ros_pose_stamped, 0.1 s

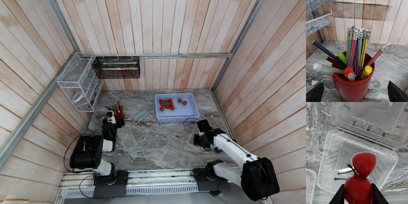R 187 -264 50, 19 5 -98, -27 -96 -10, 39. L 377 316 130, 98 6 -17, 7 -100 4, 94. Camera -125 51 900, 63 -2 -78, -3 -100 -1
right_pose: {position: {x: 0.1873, y: -0.2642, z: 0.0501}, orientation: {x: -0.985, y: 0.140, z: -0.092, w: 0.037}}
right_gripper: {position: 0.0388}
left_pose: {position: {x: 0.3767, y: 0.3156, z: 0.1304}, orientation: {x: -0.765, y: -0.038, z: -0.643, w: 0.009}}
left_gripper: {position: 0.0940}

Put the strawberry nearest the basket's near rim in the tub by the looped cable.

right_pose: {position: {x: 0.1871, y: -0.2642, z: 0.0485}, orientation: {x: -0.985, y: 0.141, z: -0.088, w: 0.037}}
right_gripper: {position: 0.0495}
left_pose: {position: {x: 0.3768, y: 0.3156, z: 0.1305}, orientation: {x: -0.765, y: -0.038, z: -0.643, w: 0.009}}
